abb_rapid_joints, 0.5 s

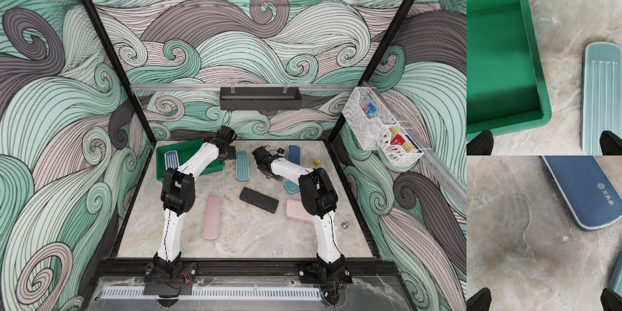R joints 27 126 94 -38 35 59, 475 -162 64, 52 -38 -77, -60 -80 -1, 93. L joints -25 126 114 -49 -14 -26, 508 116 143, 52 2 -85, 8 -100 2, 93. Camera -128 50 895, 65 1 -76, 1 -100 -1
T_ROB_R: MoveAbsJ [27.2,125.8,93.8,-37.7,35.2,58.9], vmax, fine, tool0;
T_ROB_R: g_MoveTo 93.5;
T_ROB_L: MoveAbsJ [-25.0,125.9,113.7,-49.2,-13.7,-26.4], vmax, fine, tool0;
T_ROB_L: g_MoveTo 92.5;

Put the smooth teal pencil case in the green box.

T_ROB_R: MoveAbsJ [20.5,120.7,88.0,-45.9,37.1,71.7], vmax, fine, tool0;
T_ROB_R: g_MoveTo 93.8;
T_ROB_L: MoveAbsJ [-32.3,140.4,130.6,-49.2,-19.1,-28.5], vmax, fine, tool0;
T_ROB_L: g_MoveTo 93.8;
